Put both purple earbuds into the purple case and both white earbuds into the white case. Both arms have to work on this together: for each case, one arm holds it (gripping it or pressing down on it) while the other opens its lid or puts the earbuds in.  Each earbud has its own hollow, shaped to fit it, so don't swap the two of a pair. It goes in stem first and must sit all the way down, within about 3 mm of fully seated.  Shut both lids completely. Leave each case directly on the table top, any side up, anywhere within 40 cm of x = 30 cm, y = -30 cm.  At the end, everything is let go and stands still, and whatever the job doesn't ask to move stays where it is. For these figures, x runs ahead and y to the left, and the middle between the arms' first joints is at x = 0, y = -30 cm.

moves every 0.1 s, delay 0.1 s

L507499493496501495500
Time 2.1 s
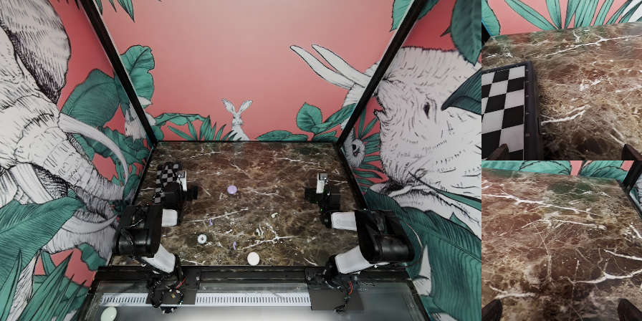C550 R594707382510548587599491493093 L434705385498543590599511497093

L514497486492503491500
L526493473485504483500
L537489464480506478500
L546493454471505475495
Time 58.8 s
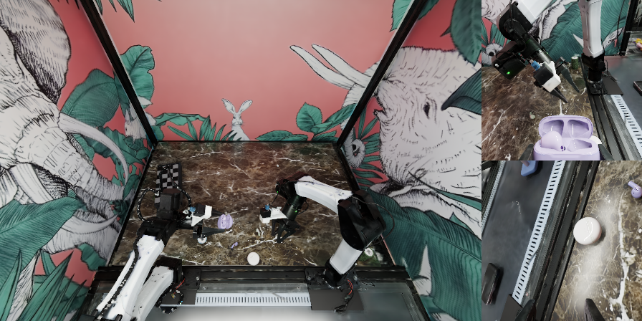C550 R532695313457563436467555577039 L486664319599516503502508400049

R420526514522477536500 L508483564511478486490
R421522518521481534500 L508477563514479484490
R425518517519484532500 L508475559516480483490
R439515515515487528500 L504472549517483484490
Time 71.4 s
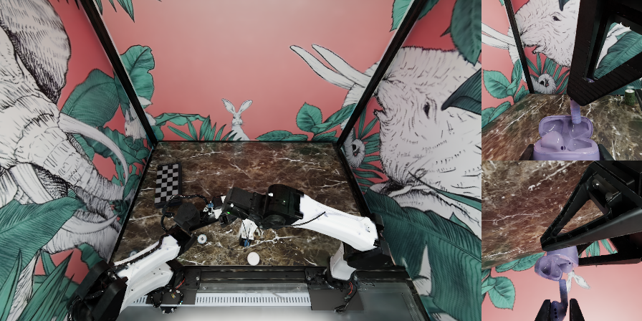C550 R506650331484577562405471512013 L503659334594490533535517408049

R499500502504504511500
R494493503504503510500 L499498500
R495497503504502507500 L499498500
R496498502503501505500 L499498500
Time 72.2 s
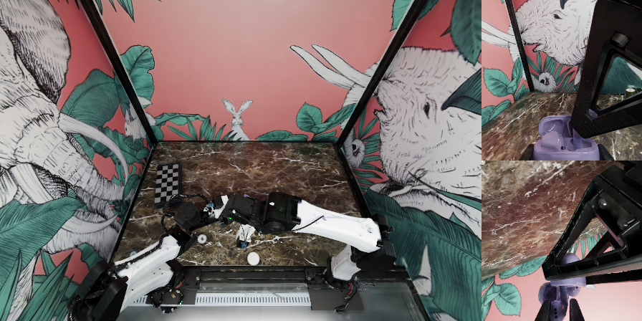C550 R505655332482575564408464515013 L503660335594491534535517408049

R501496499 L500497499
R502496499 L500497499
R502496499 L500497499
R502495499 L500497499
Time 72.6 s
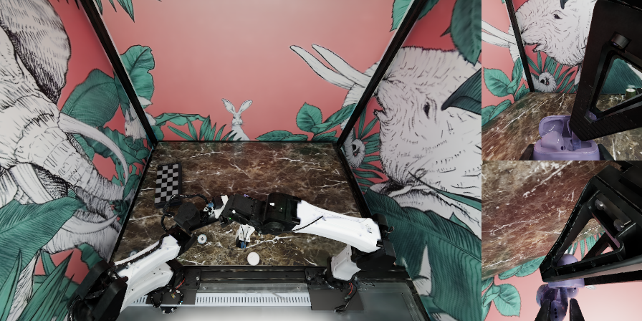C550 R505655332480574564408463515013 L503660335594491534535517408049

R502496499 L500497499
R502497499
R502498500
R502498501
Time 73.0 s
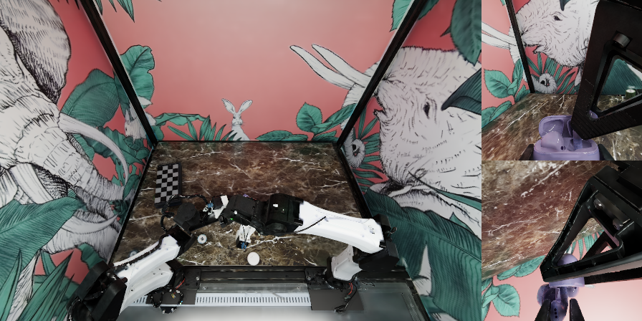C550 R505654332479574564409462514013 L503659334594490534535517408049

R502499501
R502499501
hold
hold
hold
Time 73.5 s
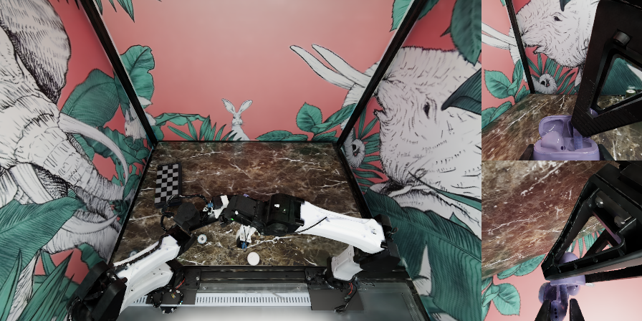C550 R506654332479573565409461514013 L503659335594490534535518408049

hold
R497499500501500498500
R495498500503499496500
R492497500503499496500
R489498500502499497500
R489500500 L500503500
R491501500 L500504500
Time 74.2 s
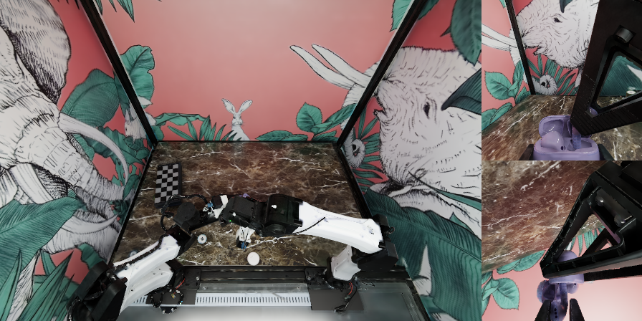C550 R505653332481572567408464513013 L503658335594489534535518408049

R492502500 L500503500
R491503500 L500503500
R491505500 L500504500
R491507501 L500504500
R491509502 L500504500
R491511502 L500503500
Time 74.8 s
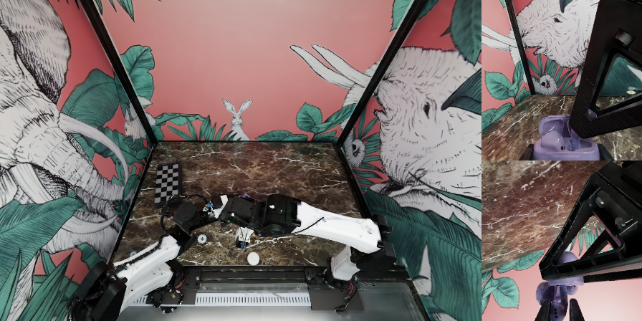C550 R505653332482572567408464513013 L503658335594489534535518408049

R492508502 L500503500
R493507501
R494506500
R494506500
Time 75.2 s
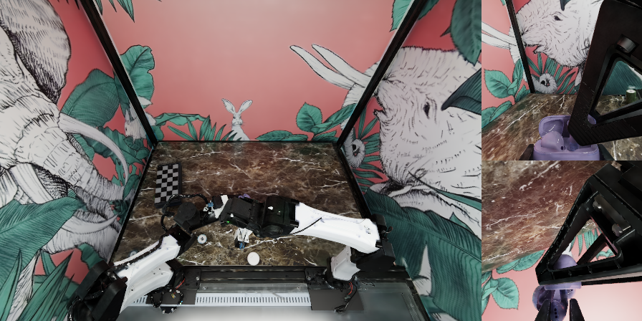C550 R504654332482571568408463513013 L503659335594490534535517408049

R494505500
R494505500
R494505500
R494505499
R495505499
R496505499
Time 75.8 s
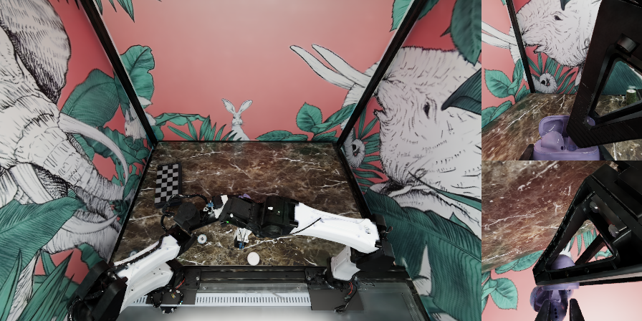C550 R503655332481571568408463513013 L503659335593490534535517408049

R498504499
R499503499
R499502499 L500498500
R499502499 L500498500
L500498500
R502498500499500505500 L500498500
R504495501499500510500 L500498500
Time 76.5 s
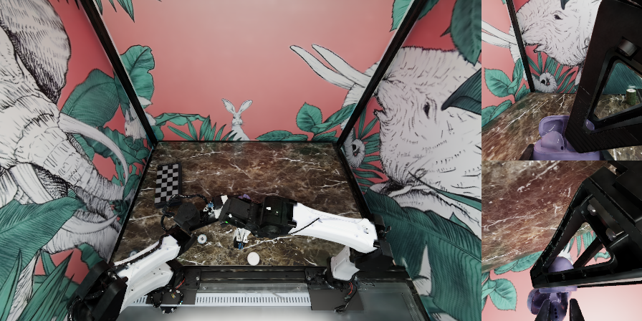C550 R503655332481571568408464512013 L503660335593491534535517408049

R503495500499500510500 L500497500
R503492500499500508500 L500494499
R501491499500499505500 L500495500
R499489497500499504500 L500497501
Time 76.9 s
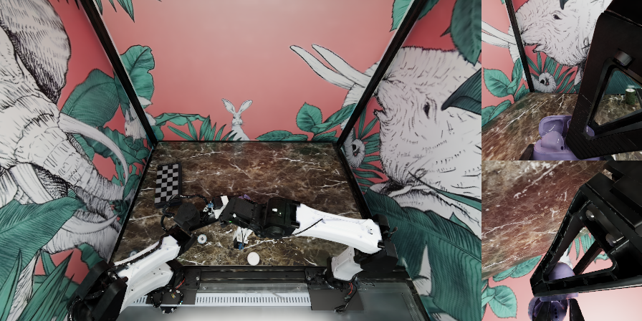C550 R503657332477571566410459513013 L503660334594491534535517408049

R500489498501500504500 L500497501
R500489498501500504500 L500497501
R500490500501500504500 L500497501
R500492500501501504500 L500497501
R500494501501501504500 L500497501
R500496502501501504500 L500497501
R500497502501501504500 L500497501
R500498502500501504500 L500497500
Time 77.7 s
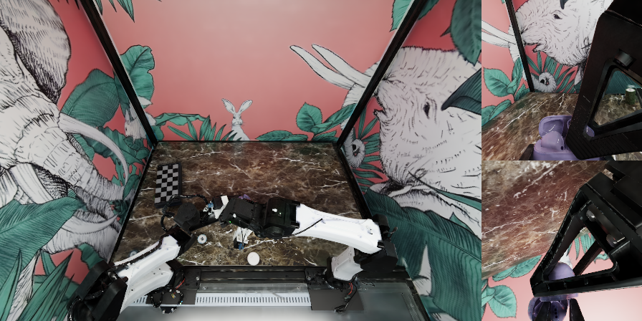C550 R503657332477571567409459512013 L503660335594491534535517408049

R500497501500501504500 L501496500
R500496500500500504500 L501495500
R500496500500500504500 L501495500
R499496500500500504500 L500495500
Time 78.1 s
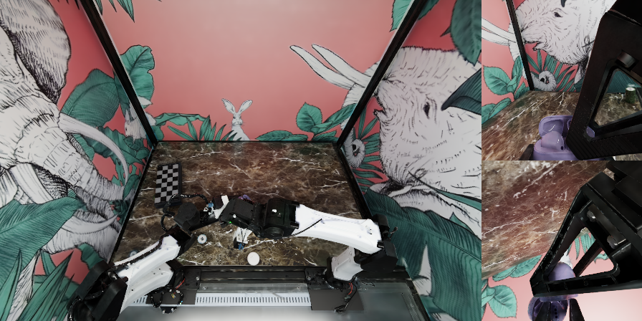C550 R503658332477571567410459512013 L503660335594492534535516408049

R500496500500500504500 L500495500
R500496500500500504500 L500495500
R500496500500500503500 L500495500
R499497499 L500496499
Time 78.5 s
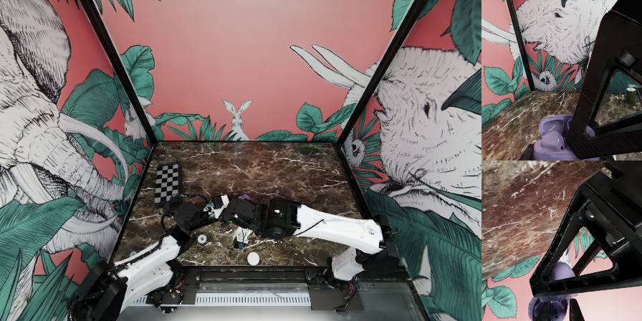C550 R503657333475570567411457512013 L503660335593491534535517408049

L500498499
hold
hold
R499499499499500501514
R499499499499500501506
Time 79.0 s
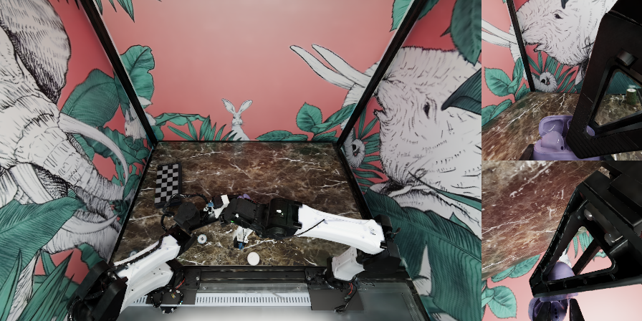C550 R502656333475569567411456512016 L503660335593491534535517408049

hold
R503501498499500498495
R507490499497500501500
R513479499496500503500
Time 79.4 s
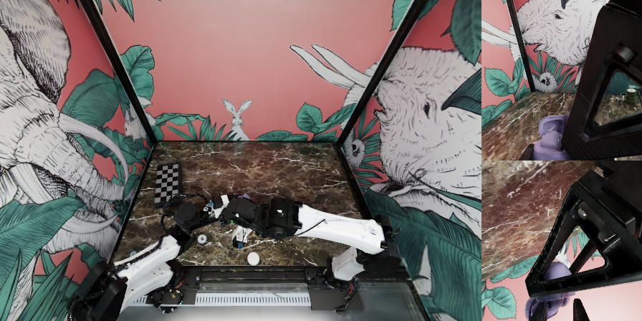C550 R502656333474569567411455512019 L503659335593490534536517408049

R521480502489501514500
R531483505485501523500 L500505500
R537490508483500532495 L501509501497500503490
R542495512484501535495 L500511501496500503490
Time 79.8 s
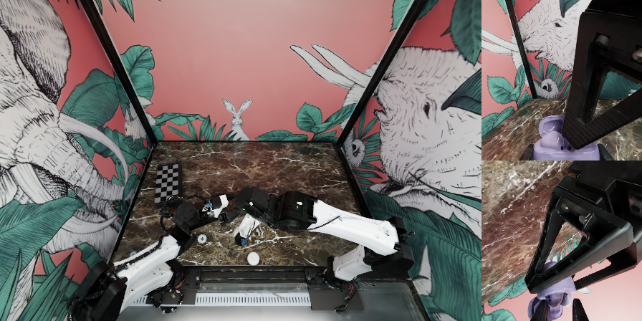C550 R504651332453570553425436517016 L503657334593487534536519409049

R540505516487499534494 L500511501496500503490
R518505511491493540495 L500513501496500503490
R495495507498487544495 L501519502494500505490
R486486507504484545495 L501520502493500505490
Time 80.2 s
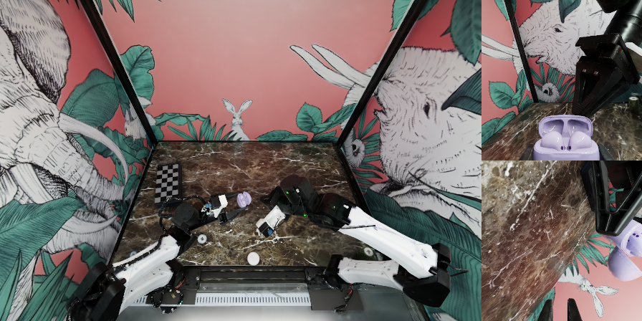C550 R521661337436562545446422532008 L503654334593484533536521409049

R479481506510484541495 L501519502493500505490
R477481505513485536500 L501517502494500504490
R476481502512489526500 L500514501496500503490
R478479502511494519500 L500509500497500502490
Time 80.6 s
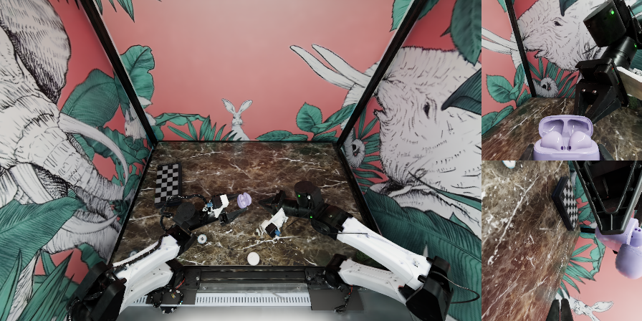C550 R517666338416542536466410526000 L503657335593488534536519408049

R484477504509499513500 L499506499
R492481505507501509500 L500503499
R496484505504502506500
R499488505503503505500
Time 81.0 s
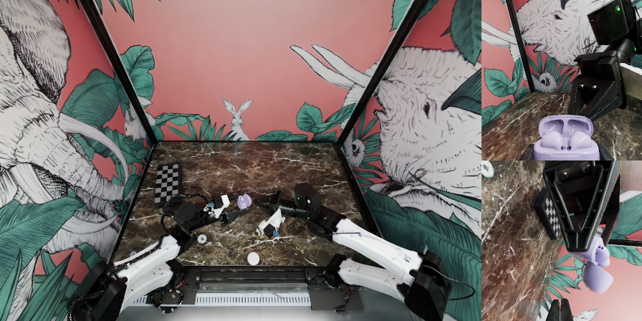C550 R512663338411530534475405518000 L503659335594491534535517408049

R500491505502503503500 L500498499
R500492504502503503500 L500498499
R500493504502503502500 L500498499
R501495504501503502500 L500498499
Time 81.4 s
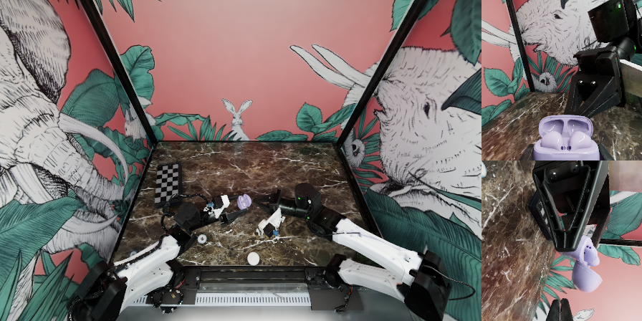C550 R512661339410527535478404517000 L503660335594491534535517408049

R501497503 L500497499
R501498502 L500497500
L500497500
hold
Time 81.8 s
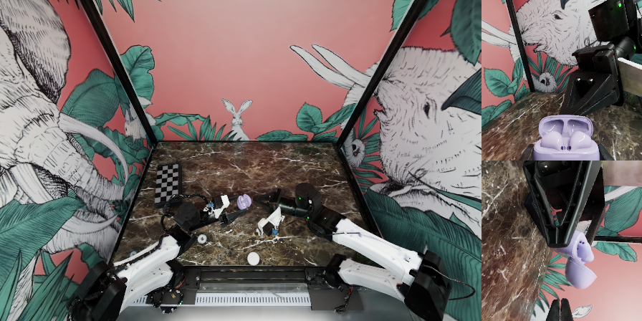C550 R512661340411526537479404517000 L503659335594491534535517408049

hold
hold
hold
hold
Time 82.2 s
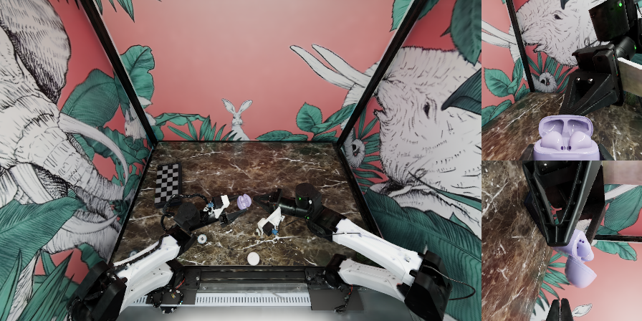C550 R512661340411526537479404517000 L503659335594491534535517408049

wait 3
R497506496
R494510493499501501500
R491509494
R490503497
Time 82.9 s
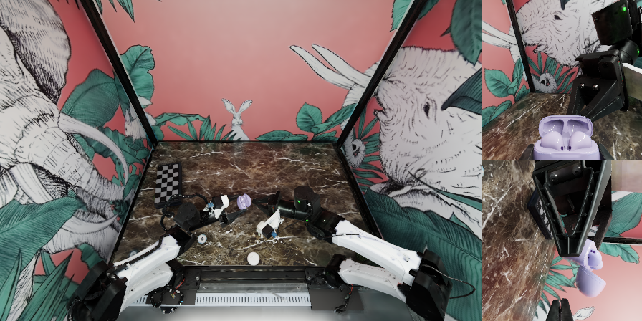C550 R511663337411527536478404518000 L503659335594491534535517408049

R490494502501503502500
R489494502501503501500
R492493503
R495487504
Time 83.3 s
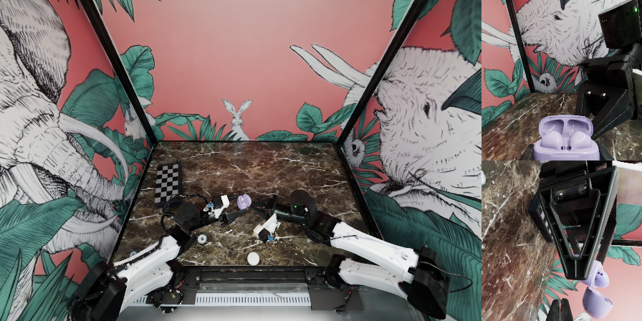C550 R508665335411527536478404519000 L503659335594491534535517408049

R497482505
R498480504
R497482502
R497483501
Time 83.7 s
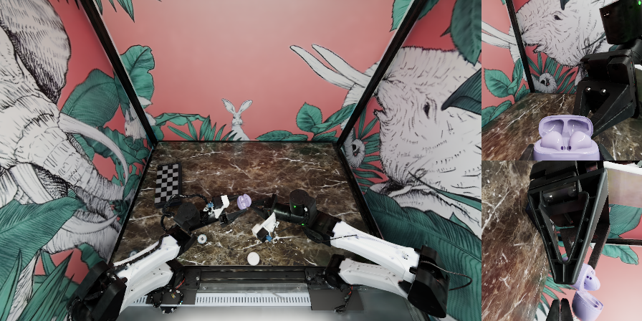C550 R507662335411526537479404518000 L503659335594491534535517408049

R497484500
R496484501
R496486501
R496486501
